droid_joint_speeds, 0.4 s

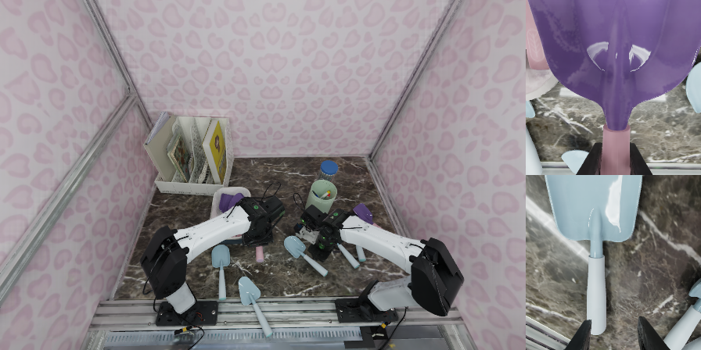R joints 39 81 53 -61 0 -7, 175 -161 74, 0 0 -100, 74 -68 0, 34. L joints -51 95 76 -66 -2 -56, 202 63 117, 7 -6 -100, 10 -99 7, 22. Camera -119 60 894, 64 -2 -77, -2 -100 1

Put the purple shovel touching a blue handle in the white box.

[0.00, 0.00, 0.00, 0.00, 0.00, 0.00, 0.60, 0.34, -0.05, 0.00, -0.01, -0.02, 0.39, 1.00]
